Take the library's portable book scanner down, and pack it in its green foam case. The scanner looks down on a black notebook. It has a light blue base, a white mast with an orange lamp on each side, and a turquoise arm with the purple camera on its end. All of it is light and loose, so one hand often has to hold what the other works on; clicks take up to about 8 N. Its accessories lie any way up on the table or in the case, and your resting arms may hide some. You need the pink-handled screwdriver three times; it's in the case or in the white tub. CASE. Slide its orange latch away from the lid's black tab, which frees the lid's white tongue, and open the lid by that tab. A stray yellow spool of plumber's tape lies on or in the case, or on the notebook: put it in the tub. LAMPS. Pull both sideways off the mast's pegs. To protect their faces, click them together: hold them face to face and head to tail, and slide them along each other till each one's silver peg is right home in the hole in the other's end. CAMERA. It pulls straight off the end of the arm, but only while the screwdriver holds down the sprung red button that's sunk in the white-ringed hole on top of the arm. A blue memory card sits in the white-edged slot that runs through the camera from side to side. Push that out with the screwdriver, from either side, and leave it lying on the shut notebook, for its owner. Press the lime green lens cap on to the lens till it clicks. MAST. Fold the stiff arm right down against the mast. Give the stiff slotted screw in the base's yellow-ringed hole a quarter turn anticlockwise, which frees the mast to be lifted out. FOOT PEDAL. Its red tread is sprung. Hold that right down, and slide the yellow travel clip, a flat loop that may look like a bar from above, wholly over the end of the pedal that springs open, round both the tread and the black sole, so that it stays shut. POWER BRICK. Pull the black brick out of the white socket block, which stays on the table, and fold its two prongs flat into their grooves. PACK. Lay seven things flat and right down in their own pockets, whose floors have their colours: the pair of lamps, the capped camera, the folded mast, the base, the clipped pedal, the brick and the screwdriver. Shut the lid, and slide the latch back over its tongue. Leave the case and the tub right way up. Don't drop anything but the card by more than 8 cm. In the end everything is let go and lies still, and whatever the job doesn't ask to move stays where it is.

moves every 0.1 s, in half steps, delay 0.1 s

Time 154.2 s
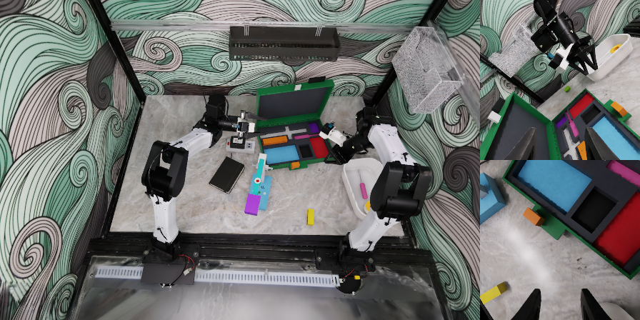C560 R582708374457589513568522570040 L521680392599509493489567427045

R574486480504532489500
R578488479504534489500
R572488482506532489500
R574492482506534487500
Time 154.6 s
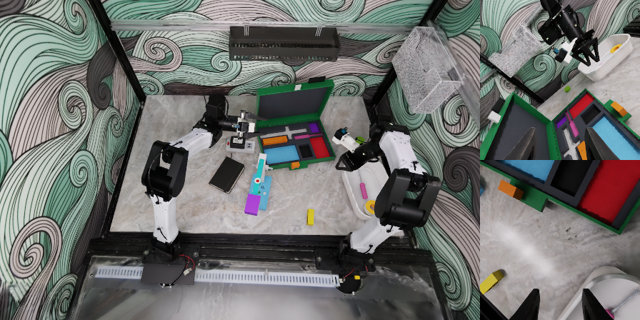C560 R593709368466593515580521557041 L521680392599509493489567427045

R574496482508536486500
R563494488508530488500
R569498489512534486500
R575500488513536483500
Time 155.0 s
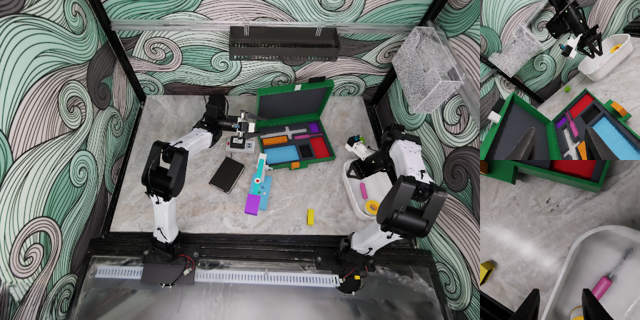C560 R602712360474595515589518542041 L521680392599509493489567427045

R562498495514532485500
R566500494513536483500
R568506493515540481500
R553502500515530485500
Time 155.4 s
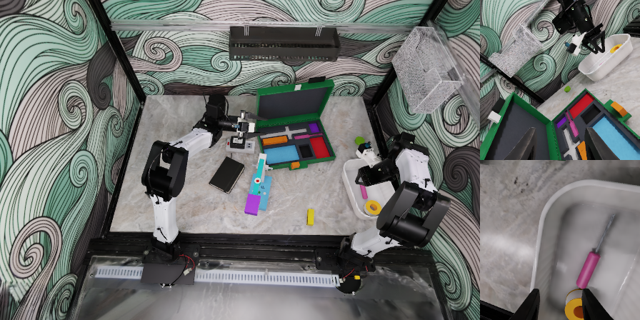C560 R610715354483597516596512526041 L521680392599509493489567427045

R551504501517534485500
R546506506519534484500
R540506505520532486500
R536506518520526488500
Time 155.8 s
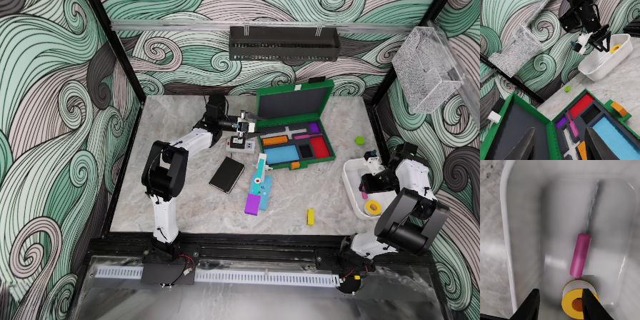C560 R615720348492598517599507511041 L521680392599509493489567427045

R534504532520520488500
R529506537521514490500
R525504536519510492500
R525502536519508492500
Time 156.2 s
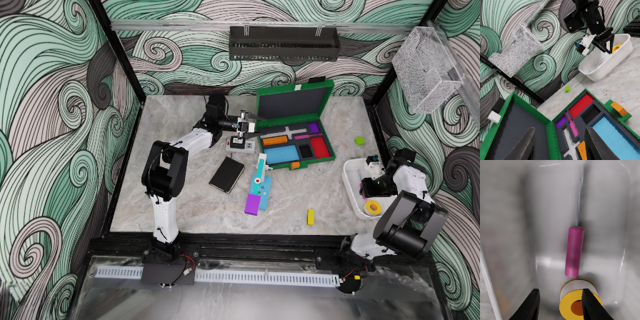C560 R616724347496598518600503503041 L521680392599509493489567427045

R523502534517508493500
R523504534517508495500
R520504533515508495500
R520500533515506495500
